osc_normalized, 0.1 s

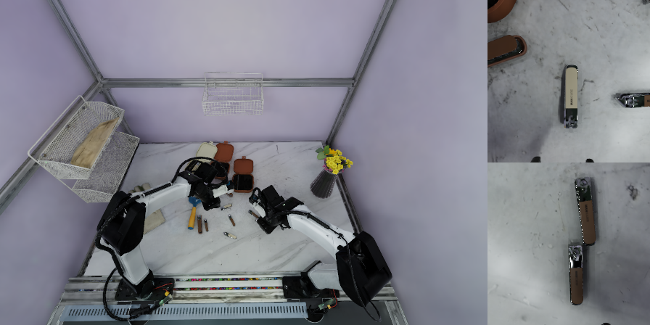R 224 -149 64, 23 20 -95, 68 -73 1, 27. L 317 59 62, 13 -31 -94, -91 -40 1, 27. Camera -119 -56 883, 63 -1 -78, -1 -100 0

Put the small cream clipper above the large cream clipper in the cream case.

[0.000, 0.000, 0.000, 0.000, 0.000, 0.000, 0.41, 0.000, 0.000, 0.000, 0.000, 0.000, 0.000, 0.40]
